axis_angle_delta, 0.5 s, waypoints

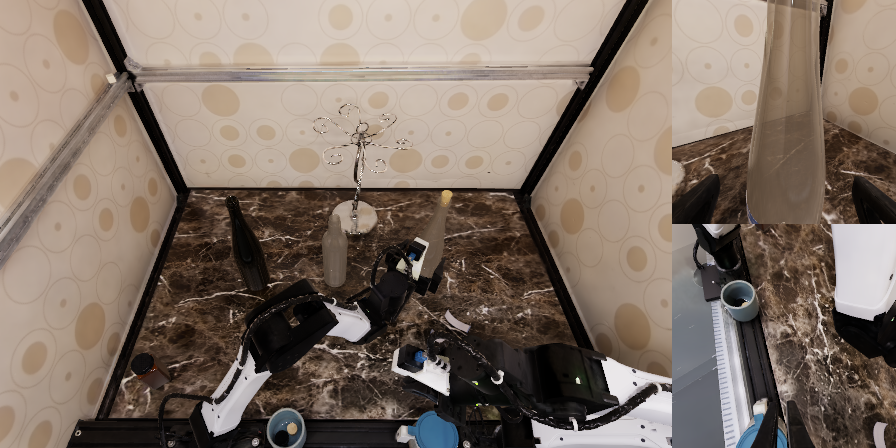R 56 -73 237, 18 67 -72, 97 -26 0, 8. L 382 -157 165, 82 -57 0, -57 -82 0, 94. Camera -127 54 899, 63 0 -77, 1 -100 0

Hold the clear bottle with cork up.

right gripper: 0.7
left position: 3.9 -2.8 -0.5; rotation: 0.88 0.33 -0.34 1.5; gripper: 9.5
